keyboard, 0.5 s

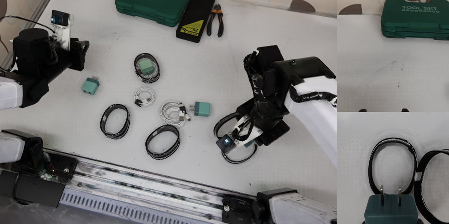R 202 590 219, 1 100 -3, -55 3 84, 37. L -254 577 492, 27 42 86, 95 -1 -30, 27. Camera 698, 0 90 43, 100 0 0

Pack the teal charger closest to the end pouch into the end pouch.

R> d2 f3 s1 x10
